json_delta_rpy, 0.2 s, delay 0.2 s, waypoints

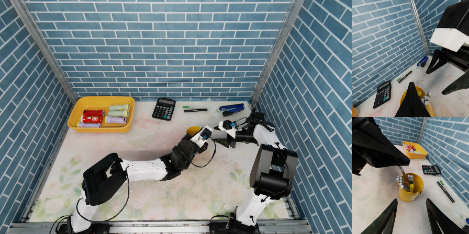R 367 -254 169, 32 87 -37, 94 -26 22, 56. L 359 -186 216, 86 -51 -2, -47 -79 -40, 0. Camera -124 -62 888, 64 -1 -77, -1 -100 0

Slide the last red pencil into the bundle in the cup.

{"right": {"position": {"x": -0.1, "y": 0.6, "z": -0.5}, "rotation": {"roll": -0.7, "pitch": 0.1, "yaw": 0.0}}, "left": {"position": {"x": 4.8, "y": 0.3, "z": -21.7}, "rotation": {"roll": 2.8, "pitch": 1.4, "yaw": 0.6}}}
